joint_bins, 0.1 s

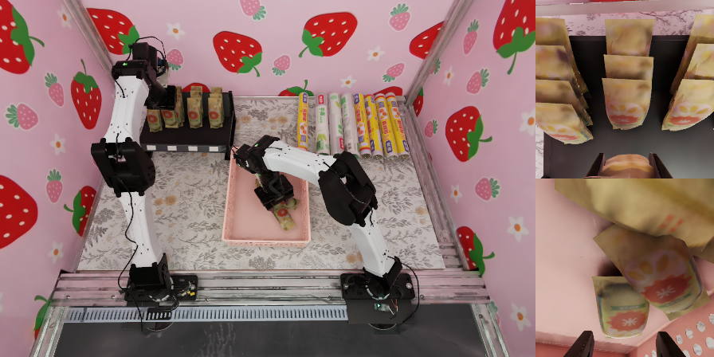R joints 50 126 101 -79 1 21, 237 -31 51, -14 -19 -97, 48 -87 10, 48. L joints 2 132 140 -71 1 5, 536 327 190, 44 1 -90, -4 -100 -3, 32. Camera -167 -3 889, 51 1 -86, -1 -100 -1

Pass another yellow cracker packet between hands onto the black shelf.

128 127 124 132 128 128 129 128 129 129 129 128 128 82
